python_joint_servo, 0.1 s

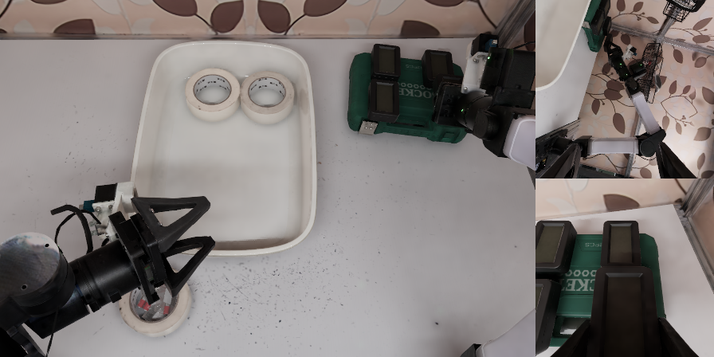R joints -8 104 64 -3 1 1, 483 -378 108, 73 -12 -68, -16 -99 -1, 54. L joints -45 42 23 11 13 -101, 192 57 248, 52 -85 -14, 26 0 97, 70. Camera 0 2 729, 47 -5 -88, -4 -100 4
right.servo_j([-0.139, 1.810, 1.116, -0.044, 0.016, 0.012])
right.gripper.move(0.054)
left.servo_j([-0.790, 0.737, 0.395, 0.199, 0.228, -1.758])
left.gripper.move(0.070)

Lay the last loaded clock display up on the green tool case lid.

right.servo_j([-0.141, 1.811, 1.100, -0.035, 0.012, 0.009])
right.gripper.move(0.030)
left.gripper.move(0.071)
